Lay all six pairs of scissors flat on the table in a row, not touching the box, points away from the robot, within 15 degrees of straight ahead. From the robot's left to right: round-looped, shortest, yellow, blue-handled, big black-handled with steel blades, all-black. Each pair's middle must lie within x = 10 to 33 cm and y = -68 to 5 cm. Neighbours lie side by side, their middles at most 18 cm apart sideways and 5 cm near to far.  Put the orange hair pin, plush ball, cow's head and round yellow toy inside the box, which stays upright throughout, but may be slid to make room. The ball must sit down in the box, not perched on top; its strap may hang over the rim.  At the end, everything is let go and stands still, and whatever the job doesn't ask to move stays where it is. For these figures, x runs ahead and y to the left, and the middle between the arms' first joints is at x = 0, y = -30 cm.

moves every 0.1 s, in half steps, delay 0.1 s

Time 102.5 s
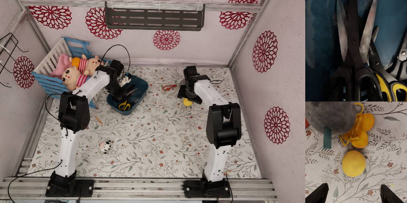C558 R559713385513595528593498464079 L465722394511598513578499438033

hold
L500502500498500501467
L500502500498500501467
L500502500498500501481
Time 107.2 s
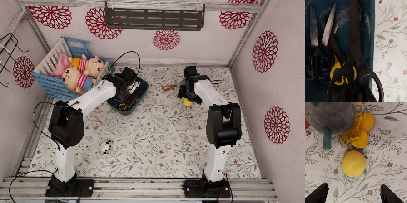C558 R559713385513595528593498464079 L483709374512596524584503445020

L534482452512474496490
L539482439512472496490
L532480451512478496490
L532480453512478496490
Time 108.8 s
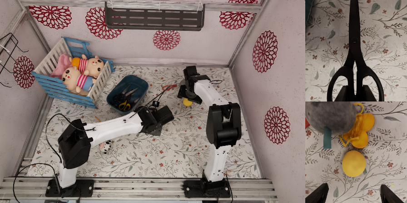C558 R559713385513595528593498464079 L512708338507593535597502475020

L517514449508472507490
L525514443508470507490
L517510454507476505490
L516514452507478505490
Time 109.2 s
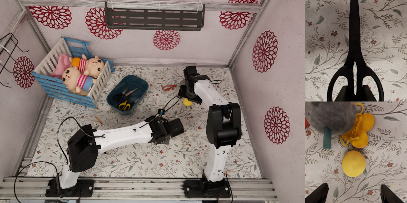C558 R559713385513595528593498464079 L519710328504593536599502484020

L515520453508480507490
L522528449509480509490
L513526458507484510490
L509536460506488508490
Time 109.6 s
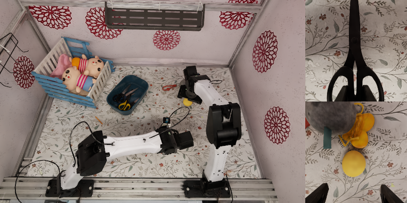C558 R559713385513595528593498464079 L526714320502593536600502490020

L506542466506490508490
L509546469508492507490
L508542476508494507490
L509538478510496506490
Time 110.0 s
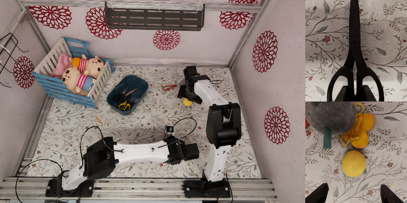C558 R559713385513595528593498464079 L528721313499593536600504493020

L506530486509496505490
L505526493510496502490
L501524497508498503490
L498518501509498505490
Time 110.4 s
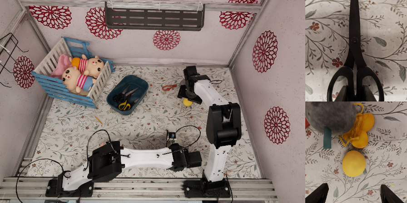C558 R559713385513595528593498464079 L531725310499593536600503494020

L495520503509498505490
L492522502510498506490
L493522504510500506490
L488524504508500507490
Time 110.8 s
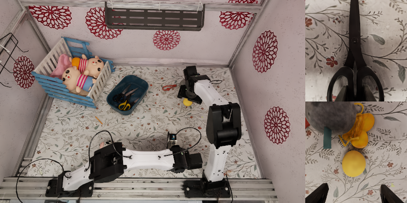C558 R559713385513595528593498464079 L532727309500593536600502495020

L487524504508500507490
L485520505509500509490
L480518505507500510490
L478516504507500510490
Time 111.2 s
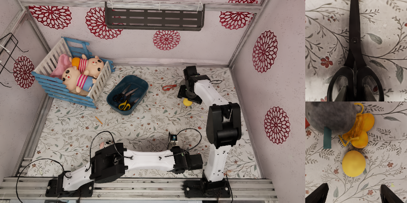C558 R559713385513595528593498464079 L533728309501593536600501495020

L478514504507500510490
L478514504507500510490
L478512504507500510490
L482510504507500510490
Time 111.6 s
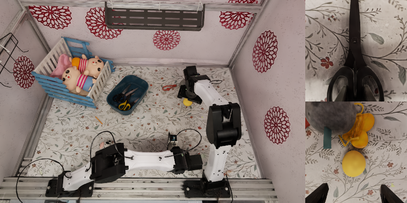C558 R559713385513595528593498464079 L532729310500593537600502495020

L487506504505500506490
L490504503503500505490
L492502502
L494502501
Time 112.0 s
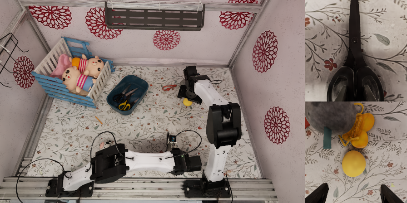C558 R559713385513595528593498464079 L531730310498592540600505494020

L496502500
hold
hold
hold
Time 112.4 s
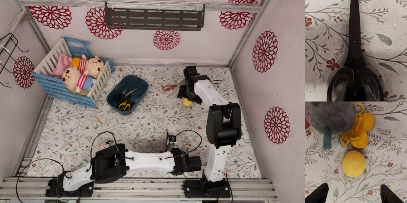C558 R559713385513595528593498464079 L530730310497592540600506494020

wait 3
L500500500500500500514
L500500500500500500512
L502500499500500500510
hold
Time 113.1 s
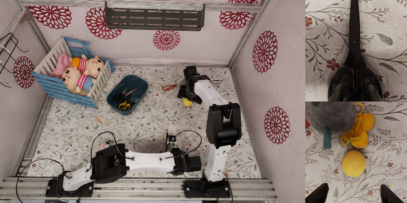C558 R559713385513595528593498464079 L530730310497592540600506494031

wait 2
L504476500501500493500
L507454501501500488500
L504428504502500481500
L504400509503500474500
L488398530501502475500
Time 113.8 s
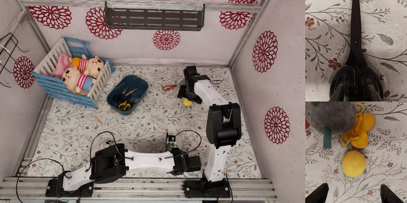C558 R559713385513595528593498464079 L529727310498592540600504494031

L478412551497508481500
L467438563495510489500
L460460569492512493500
L459466562490516494500
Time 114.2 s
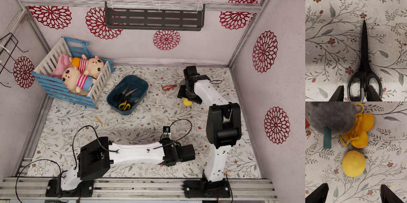C558 R559713385513595528593498464079 L523717319502592539600500495031

L460464560490520494500
L481460543493518490500
L480460545492520488500
L476464547491520491500
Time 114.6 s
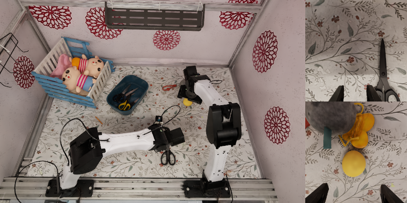C558 R559713385513595528593498464079 L515716328501593536600502491031

L465464555491522491500
L475464548493516490500
L474462546493518490500
L474462546493520490500
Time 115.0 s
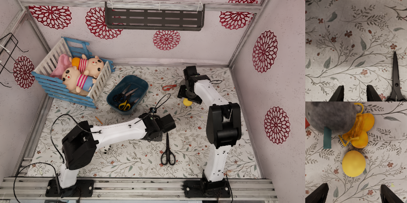C558 R559713385513595528593498464079 L507714338501595531599503487031

L465460555493522490500
L473462545495518489500
L471462545496518491500
L468464545494522492500
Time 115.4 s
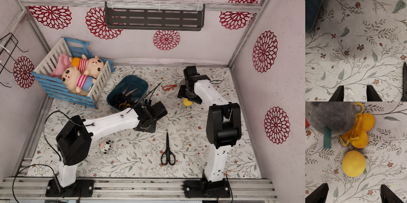C558 R559713385513595528593498464079 L500712346502596528599503483031

L462462554494522492500
L472460547496518491500
L476454552497518490500
L477454554497520490500
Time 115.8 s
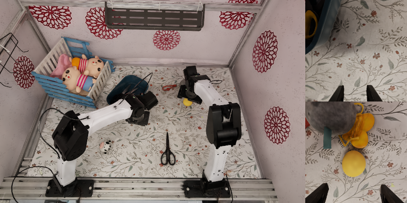C558 R559713385513595528593498464079 L492712354501597523598504479031

L470458562496522491500
L474470551496518491500
L471482550495518494500
L471490550493522495500
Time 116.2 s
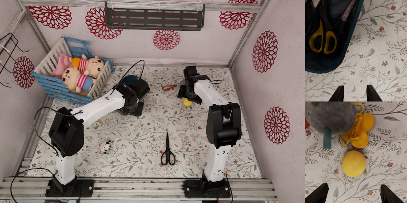C558 R559713385513595528593498464079 L485707363503598521597503475031

L466490562493522495500
L475488553495518494500
L470488553495518494500
L473488554495520494500
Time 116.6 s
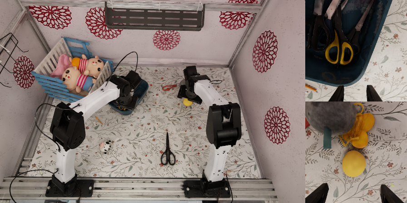C558 R559713385513595528593498464079 L478708372502598517595503470031

L467488563493522495500
L474490551495518494500
L469494546495518494500
L474496537493520495500
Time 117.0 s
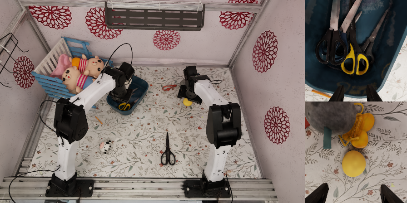C558 R559713385513595528593498464079 L471708380502599514594503465031

L479496544495518494500
L480498541496516493500
L484498530497514495500
L489496523497514495500
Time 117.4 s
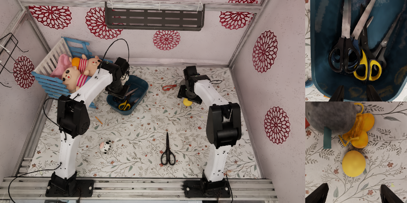C558 R559713385513595528593498464079 L466709386501599511592503460031

L495496522499512494500
L499498521500510491500
L498500519500508491500
L498498519500508491500
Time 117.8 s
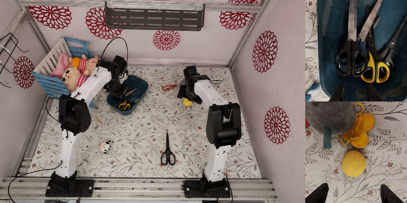C558 R559713385513595528593498464079 L464710388500600509590503458031

L500498522502508490500
L501496520502506490500
L503496516502506490500
L506492513502506490500
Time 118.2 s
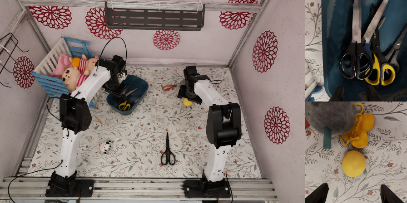C558 R559713385513595528593498464079 L462712390500600508590503457031

L510490511504506489500
L512490510504504489500
L512490510504504489500
L512490510504504489500
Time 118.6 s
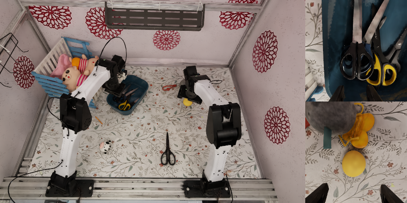C558 R559713385513595528593498464079 L462712390501600507590502456031

L510490511505504491500
L507490510505502493500
L505492511504500496500
L504492507
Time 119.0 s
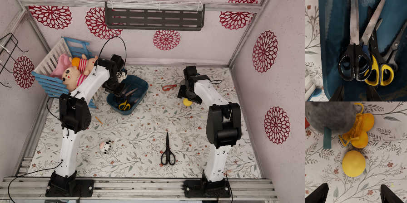C558 R559713385513595528593498464079 L463711391504600508589500455031

L502492504
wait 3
L498518501
L498536501
L497550499
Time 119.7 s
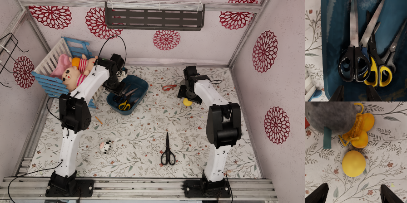C558 R559713385513595528593498464079 L464712391505599509589499455031

L498550501
L500534504
L499528507
L498526505
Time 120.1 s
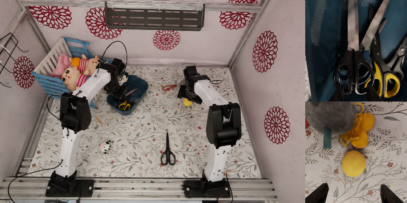C558 R559713385513595528593498464079 L464719391505600508589499455031

L496524502
L497524499
L496526497
L496526497
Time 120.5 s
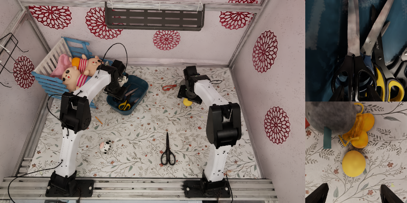C558 R559713385513595528593498464079 L464721392505599509589499455031

L496522497
L496520496
L496516496
L495514494
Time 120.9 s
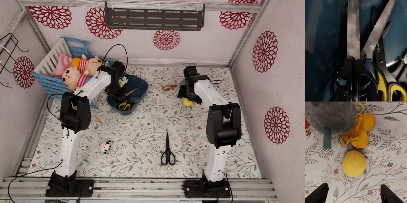C558 R559713385513595528593498464079 L464722392506599510589499455031

L494514492
L494514492
L495512494
L498508496
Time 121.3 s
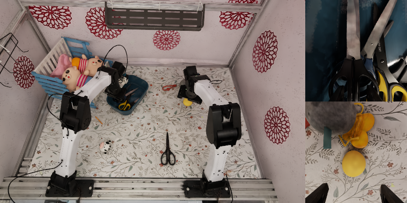C558 R559713385513595528593498464079 L464724392506599509589499455031

L499504498
L499504498
L499504498
L499504498
L499504498
L499504498
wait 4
L500502500500500500469
L500502500500500500469
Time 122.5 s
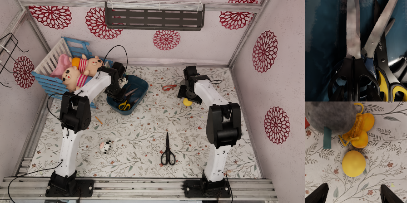C558 R559713385513595528593498464079 L464724392505600508589499455016

L500502500500500500484
L500502500500500500484
L502502499500500500485
L506482499504500498490
L511464499508500498490
L513430500515502495490
L516398501522504491490
L516378505526502489490
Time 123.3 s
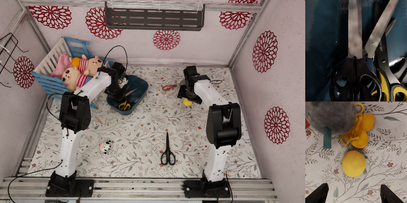C558 R559713385513595528593498464079 L464723391506599509589499455016

L521366510530504489490
L519392506524502490490
L518424505517502494490
L514446502512502496490
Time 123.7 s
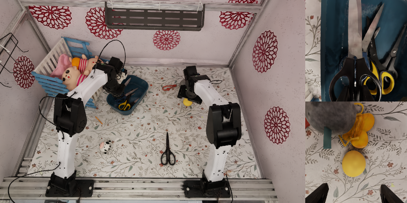C558 R559713385513595528593498464079 L465712392509598518589500454016

L512454501510502497490
L513454503510502497490
L513454503512502496490
L512454505512502496490
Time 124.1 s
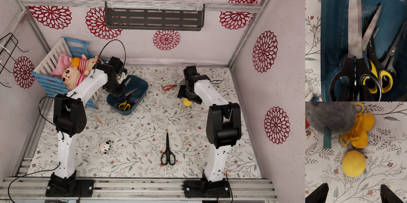C558 R559713385513595528593498464079 L465711391509598517589500454016

L508458507512502496490
L504468507507500496490
L500486504
hold
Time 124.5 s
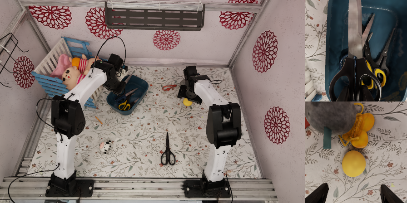C558 R559713385513595528593498464079 L466705393511597523588501453016

L496510497
L499510498
L499510498
L497510499
L499510498
L499510498
L499510498
L499510498
L501508497
L502508499
L500508500
L500508500
L499508498
L499508498
L505508488498498501490
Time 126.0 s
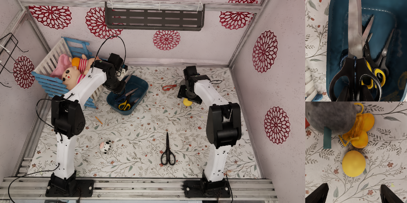C558 R559713385513595528593498464079 L466705392511597522588501453016

L512506479501496502490
L523502455503492501490
L539488439506488499490
L540462449514488497490
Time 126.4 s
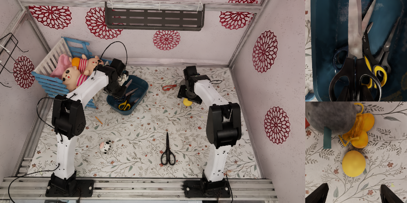C558 R559713385513595528593498464079 L468713384507599515589500455016

L544446454520486495490
L540450454520482495490
L536464442516480497490
L540470436514478497490
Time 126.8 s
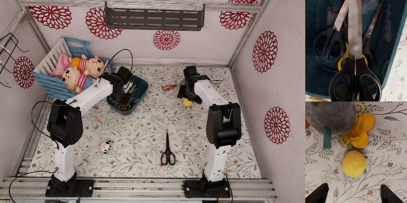C558 R559713385513595528593498464079 L475710373506598518591502459016

L542472435514478497490
L539470439514478497490
L539468439514476497490
L536470438514476497490
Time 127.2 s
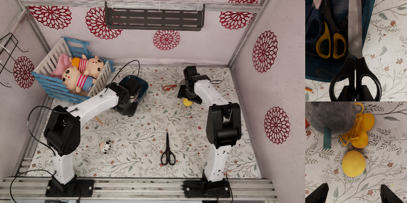C558 R559713385513595528593498464079 L482711361504598520594503465016

L535472436514476497490
L534474434514476497490
L534474434514474497490
L533474435513474498490
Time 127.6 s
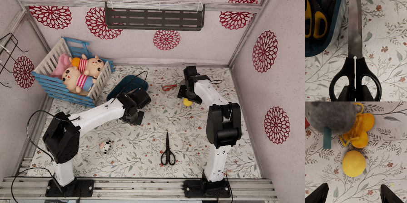C558 R559713385513595528593498464079 L489710348502597523596505472016

L529474432513474498490
L526476431511474499490
L521478429511474499490
L521482429509474500490
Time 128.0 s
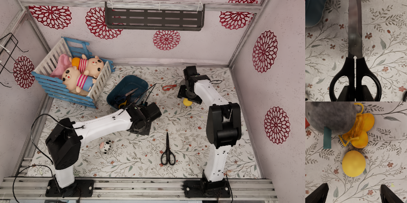C558 R559713385513595528593498464079 L497710337501597525598504479016

L521486429510472502490
L519490430510472502490
L521504434510474502490
L523516438510478502490
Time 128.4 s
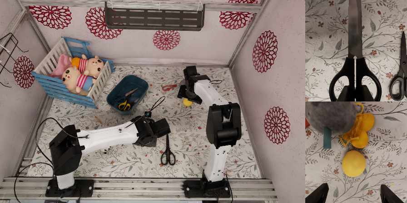C558 R559713385513595528593498464079 L503710323500596527599504488015

L524526444509482505490
L519542453509486505490
L515548466508488503490
L512548479508490503490
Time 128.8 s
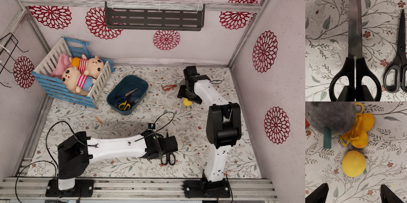C558 R559713385513595528593498464079 L507717313497596527600505493015

L505540488508492503490
L504536494508494503490
L501530497509496500490
L499526498509498500490
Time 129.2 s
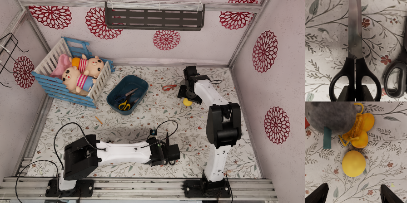C558 R559713385513595528593498464079 L509724310497596527600505495015

L500522500508498503490
L499514503508498503490
L498514505508498503490
L496512506508500503490
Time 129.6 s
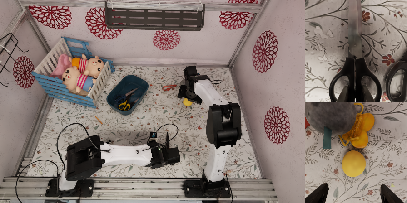C558 R559713385513595528593498464079 L509727310497596527600504496015

L494516505507500505490
L493520504507500505490
L493516504507500505490
L491508504507500505490
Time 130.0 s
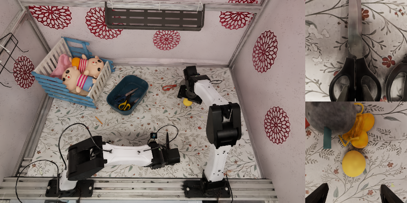C558 R559713385513595528593498464079 L510730309498596527600504496015

L491502504507500505490
L491500504507500505490
L489500505507500505490
L489500505507500505490
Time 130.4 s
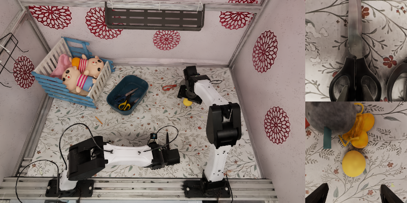C558 R559713385513595528593498464079 L510730309498596528600504496015

L491500504507500505490
L493500504504500504490
L493500504
L494500501
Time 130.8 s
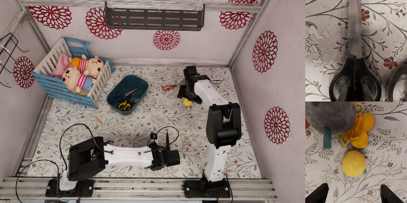C558 R559713385513595528593498464079 L509730310497595531600505496015

L494500501
L496500500
hold
hold
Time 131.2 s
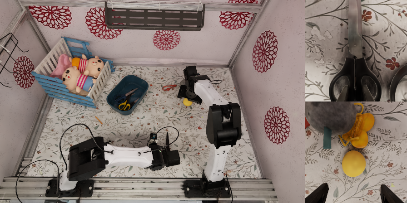C558 R559713385513595528593498464079 L509730310496595531600506496015

hold
hold
hold
L500500500500498500515
L500500500500500500515
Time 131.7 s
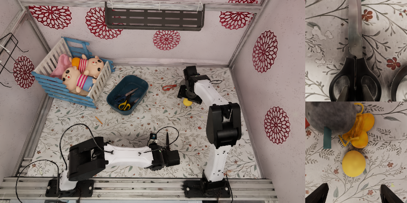C558 R559713385513595528593498464079 L509730310495595531600506496016

L500500500500500500513
hold
hold
hold
